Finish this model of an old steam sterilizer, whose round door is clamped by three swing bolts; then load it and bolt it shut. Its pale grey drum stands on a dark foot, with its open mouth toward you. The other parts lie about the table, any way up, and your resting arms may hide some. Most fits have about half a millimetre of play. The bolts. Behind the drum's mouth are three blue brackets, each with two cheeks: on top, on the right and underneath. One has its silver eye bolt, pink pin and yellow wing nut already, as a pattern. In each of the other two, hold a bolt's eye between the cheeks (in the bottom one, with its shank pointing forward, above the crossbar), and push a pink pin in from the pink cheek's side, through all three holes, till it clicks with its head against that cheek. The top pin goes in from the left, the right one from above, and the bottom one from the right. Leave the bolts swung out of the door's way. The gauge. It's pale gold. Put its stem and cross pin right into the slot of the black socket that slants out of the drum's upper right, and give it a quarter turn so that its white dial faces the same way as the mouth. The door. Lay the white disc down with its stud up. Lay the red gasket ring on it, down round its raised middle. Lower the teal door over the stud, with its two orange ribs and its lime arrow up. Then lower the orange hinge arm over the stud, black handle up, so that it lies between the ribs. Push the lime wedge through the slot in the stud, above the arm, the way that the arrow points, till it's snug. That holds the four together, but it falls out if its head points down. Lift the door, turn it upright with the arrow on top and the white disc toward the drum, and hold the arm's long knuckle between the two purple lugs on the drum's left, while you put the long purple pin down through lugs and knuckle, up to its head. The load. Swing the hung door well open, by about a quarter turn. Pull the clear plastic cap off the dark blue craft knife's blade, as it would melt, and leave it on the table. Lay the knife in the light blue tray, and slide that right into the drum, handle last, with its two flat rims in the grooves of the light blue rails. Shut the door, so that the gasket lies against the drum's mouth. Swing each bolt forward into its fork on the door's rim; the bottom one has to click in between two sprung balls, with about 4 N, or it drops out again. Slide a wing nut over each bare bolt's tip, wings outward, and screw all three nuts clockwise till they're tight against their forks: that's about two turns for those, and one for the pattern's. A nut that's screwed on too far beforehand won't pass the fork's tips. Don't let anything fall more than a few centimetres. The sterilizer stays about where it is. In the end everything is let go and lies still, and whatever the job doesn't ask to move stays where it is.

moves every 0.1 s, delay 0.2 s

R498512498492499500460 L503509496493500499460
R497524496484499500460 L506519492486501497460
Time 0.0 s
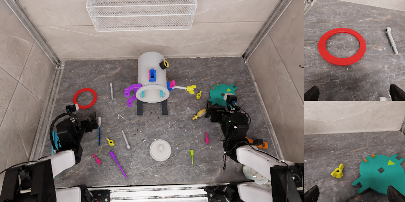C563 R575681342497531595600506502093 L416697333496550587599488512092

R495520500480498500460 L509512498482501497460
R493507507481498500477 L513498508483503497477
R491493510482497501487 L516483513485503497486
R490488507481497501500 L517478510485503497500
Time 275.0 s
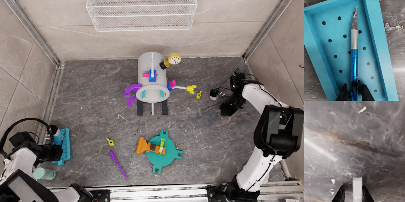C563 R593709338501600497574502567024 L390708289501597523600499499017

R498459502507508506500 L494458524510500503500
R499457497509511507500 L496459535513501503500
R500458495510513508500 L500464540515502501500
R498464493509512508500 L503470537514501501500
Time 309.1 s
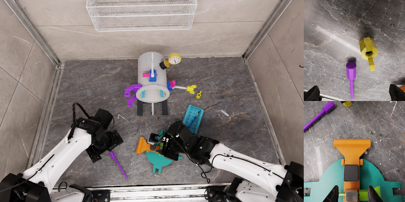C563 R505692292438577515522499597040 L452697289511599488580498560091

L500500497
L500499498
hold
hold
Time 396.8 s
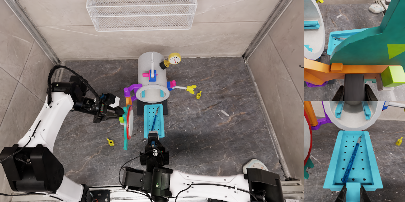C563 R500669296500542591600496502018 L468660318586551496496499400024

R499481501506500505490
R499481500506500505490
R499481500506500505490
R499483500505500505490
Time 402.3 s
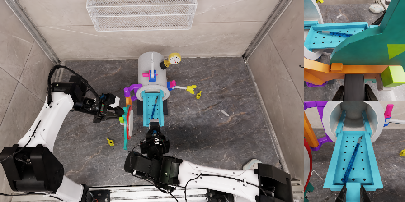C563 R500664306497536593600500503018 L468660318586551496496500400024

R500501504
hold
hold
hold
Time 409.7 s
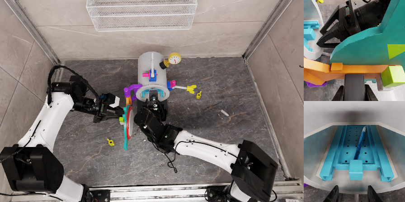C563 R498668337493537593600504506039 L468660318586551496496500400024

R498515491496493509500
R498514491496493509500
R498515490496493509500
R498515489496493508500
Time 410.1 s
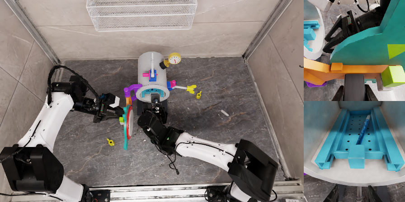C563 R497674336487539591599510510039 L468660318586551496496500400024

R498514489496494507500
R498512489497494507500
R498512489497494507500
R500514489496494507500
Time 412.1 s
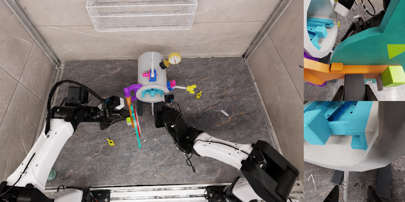C563 R505682334461548578592527529039 L472660317583551521524500403024

R516494489497493498500 L502499516503474503490
R510499484496492498500 L500499516503477503490
R508502482495491497500 L499499516503477503490
R512501480495491497500 L500500516503473502490
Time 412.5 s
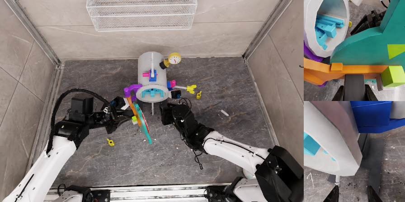C563 R512678336458549577591527532039 L476660317577552537543499410024

R516497481496490498500 L501500516503469502490
R519495479496490498500 L501500516503465502490
R517496477496489498500 L499500517502464501490
R515498474495487498500 L498500517502464501490
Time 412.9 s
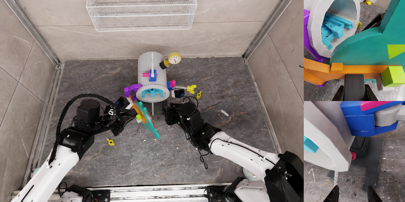C563 R515676335455550574589527536039 L479660318569552550559499420024

R515500471494486498500 L498501516502464501490
R515501467494484499500 L498501514502465501490
R515500462494482500500 L497502514502466501490
R516493460496480502500 L496502513501467501490
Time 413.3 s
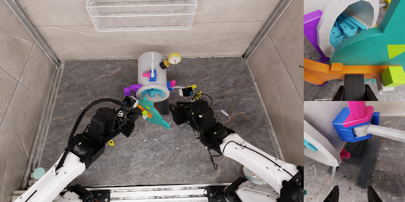C563 R522671333450550571587527542039 L483660319552553567580499439024

R517487459499478503500 L496503512500467502490
R517483471502479504500 L497503511499469502490
R516484482503480505500 L498504510499470502490
R511492495501482504500 L498503508499474501490
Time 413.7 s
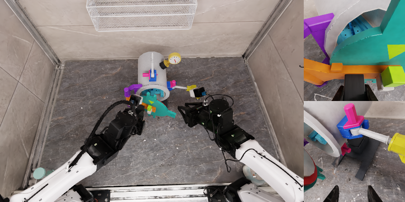C563 R531664328441546566581529552039 L486660322532552580593500463024

R507493503501484504500 L499504507499477501490
R500492505501484505500 L498503505499481501490
R498490503502485505500 L498504504499484501490
R498489502503486505500 L499503503499487501490
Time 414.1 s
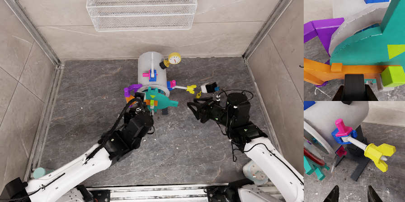C563 R539661332434543562575530559039 L489660326511552585599500487024

R498487502504487506500 L501502503499489500490
R501487503505488506500 L501502502499492500490
R502488502505488506500 L502502501499494500490
R498488498504490504500 L502502499499497500490
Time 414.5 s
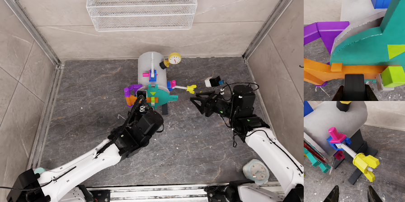C563 R542660337428539558570532564039 L489660328501551586600500500024

R497489497504491504500 L501502499
R496490496503492503500 L501502498
R497493496502493503500 L501502498
R499494497502494503500 L501502498
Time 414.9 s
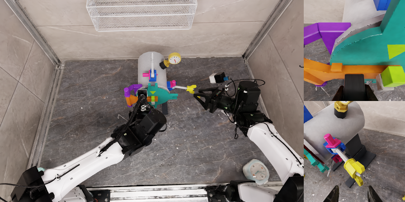C563 R545658341425535556566532568039 L490660328498551586600500503024

R497494495502494503500 L501502498
R497494496502494502500 L501502498
R497493496502494502500 L501502498
R497493496501494502500 L501502498
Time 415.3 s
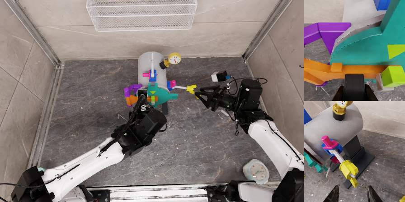C563 R547658343424534556565532569039 L490660328498552586600500503024

R495495493501495502500 L501502499
R493496491500495502500 L501502499
R492497490500495502500 L501502499
R492497490499495502500 L501502499
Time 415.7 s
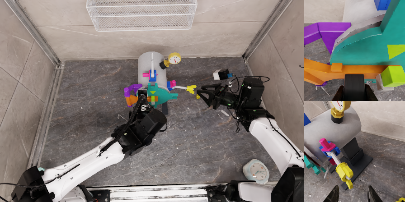C563 R548657344424533556565531570039 L490660328497552586600500503024

R492497490499495502500
R493498491499496502500
R495498492499497501500
R497499494
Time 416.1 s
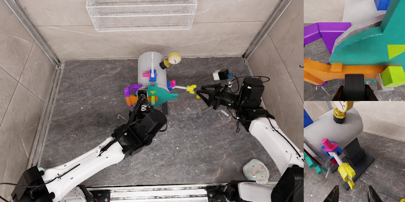C563 R547657344423532555563531571039 L490660328497552586600500503024

R498500495
R499500496
R499501498
R499502499
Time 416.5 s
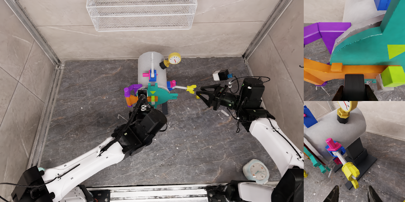C563 R547656342421531553562532572039 L490660328497552586600500503024

R499503499
R499503499
R500502500
R500502500
R500502500
R500502500
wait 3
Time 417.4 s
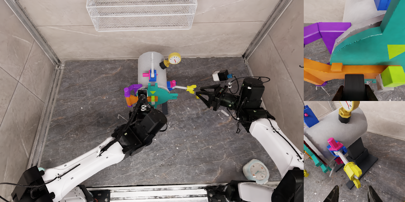C563 R546656342421532553561532572039 L490660328497552586600500504024

hold
R501500501500500500507 L500501499499500500515
R501500501500500500507 L500501499499500500515
L501500499500501500511
L502490500502502497500
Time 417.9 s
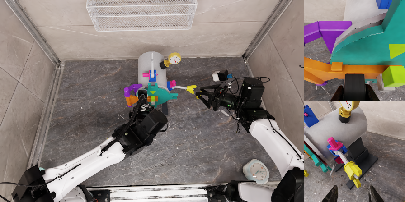C563 R546656342421532553561532572044 L489662328495553585600501505032

L503485501503502496500
L503486501503502496500
R499499503501500500500 L499487494501501498500
R497498505502500500500 L494490488500500501500
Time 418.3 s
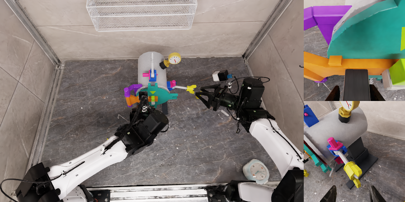C563 R546656342421532553561532572046 L489664328494554584600503506037

R493499508503500501500 L495488479
R490501511503499501500 L497487472
R488504513503499501500 L499486470499500502500
R489507514 L498482473
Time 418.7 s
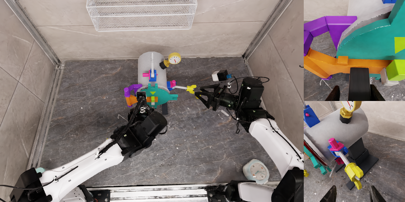C563 R545656342421531552560531573046 L488660324495554584600502505037

R489505514501501502500 L500481476499500498500
R490504514 L504482478499501497500
R491504513 L508484483496504493500
R491503512500501501500 L512485488494507490500
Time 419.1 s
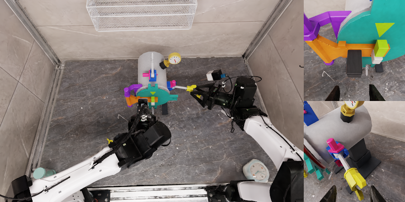C563 R541659344419530551559531575046 L490656316497554584600501502037

R493502510 L510481498493511485500
R495500509 L508478505492514481500
R497497509 L504469513495517479500
R498495508 L504464515498520478500
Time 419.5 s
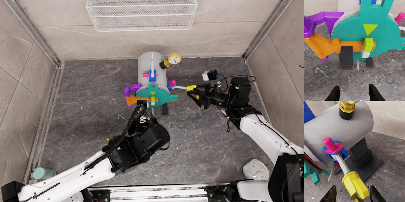C563 R539661345419531550558532575046 L492652313508558581600491496037

R499495508 L506460511503523480500
R499495508 L507458508507525481500
R499496508 L511471502506521487500
R499495507 L512476500507519491500
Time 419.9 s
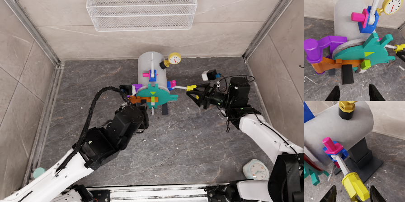C563 R538661346419531550558532575046 L487640319529554579594470486037

R500495505 L511478499508517493500
R500495503 L507475500509516493500
R500498501 L502470501511514492500
L504466502513514491500
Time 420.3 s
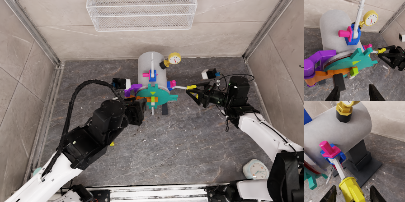C563 R538661347419530551559532574046 L487633320545545577588462471037

L507466503515514492500
L509468504515514492500
L509468505516514493500
L511469516518515493500
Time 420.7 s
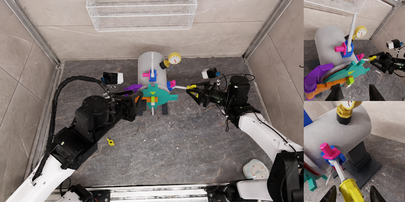C563 R538660348419529551559531574046 L485624322554533577582460460037

L514470526521516493500
L516478525518515495500
L516489530515514498500
L512493532515512499500
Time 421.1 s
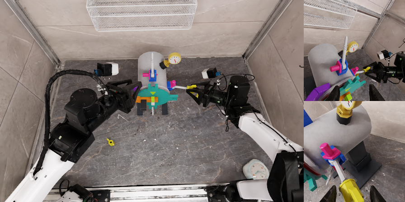C563 R538660348419529551559531574046 L485617328562518576576462447037

L507492533515510499500
L508492532513508499500
L511488526512507499500
L512485522511506499500
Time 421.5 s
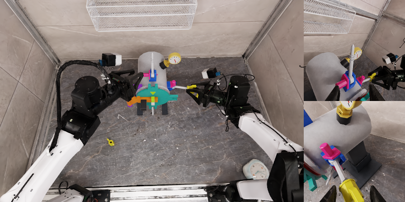C563 R538660348419529551559531574046 L486621340567514573572466440037

L510485517510505499500
L511487513508505499500
L512488510506505499500
L514489509505505499500
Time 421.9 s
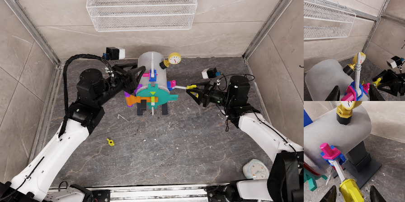C563 R538660348419529551559531574046 L488621347569511572571469437037

L514490508505504499500
L514492507505504499500
L512493505504504499500
L514493505504504499500
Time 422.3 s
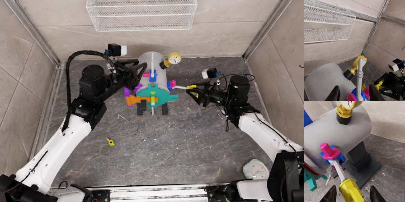C563 R538660348419529551559531574046 L489620350569510572571470436037

L514492505504504499500
L513491504504504499500
L511492503504504499500
L509493502504503499500
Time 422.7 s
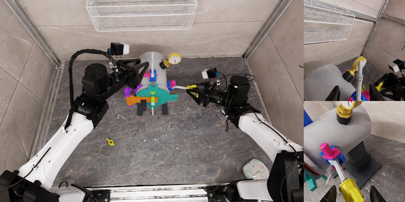C563 R538660348419529551559531574046 L491621351570510571570470435037

L509492502504503499500
L509493502504503499500
L508493502504503499500
L507494502503503500500
